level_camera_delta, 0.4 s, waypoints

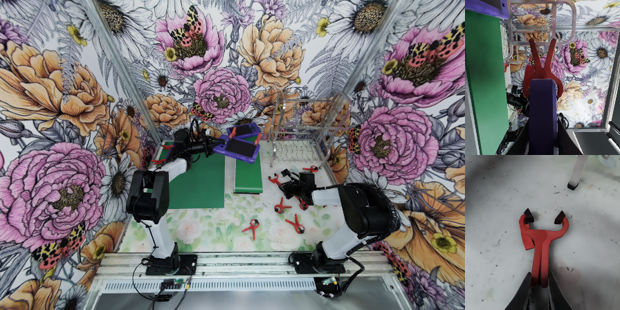R 284 782 429, -39 70 60, 84 0 55, 19. L -48 521 517, 97 -1 23, -1 -100 -1, 22. Camera 796, 0 76 65, 100 0 0

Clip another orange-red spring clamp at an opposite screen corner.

R490410480499520512482 L500500499500500500478
